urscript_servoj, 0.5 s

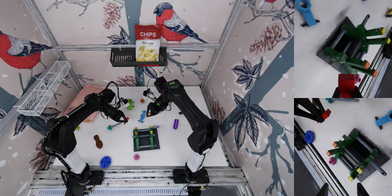R joints 26 102 107 -85 -30 -12, 280 -74 251, -9 53 -84, 63 -63 -46, 32. L joints -20 100 82 -63 41 16, 288 84 168, -12 -65 -75, -59 -57 58, 17. Camera -127 -58 881, 64 0 -77, -1 -100 -1
servoj([0.4479, 1.7826, 1.8701, -1.4795, -0.5231, -0.2174]) # right
rq_move(172) # right
servoj([-0.3410, 1.7458, 1.4294, -1.1063, 0.7144, 0.2779]) # left
rq_move(211) # left

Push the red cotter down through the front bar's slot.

servoj([0.3183, 1.8066, 1.8633, -1.3085, -0.9309, -0.7841]) # right
rq_move(170) # right
servoj([-0.3854, 1.8909, 1.7189, -1.1282, 1.0913, 0.8341]) # left
rq_move(255) # left
